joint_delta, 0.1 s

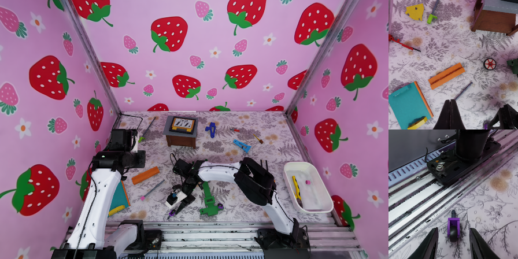R joints 60 128 89 -38 -51 -74, 115 155 46, -60 54 -59, 66 75 2, 41. L joints -1 61 65 -62 0 -1, 265 302 222, 51 0 -86, 0 -100 0, 0. Camera -122 61 885, 64 0 -77, -1 -100 -1

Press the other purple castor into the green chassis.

R505512483536509521501
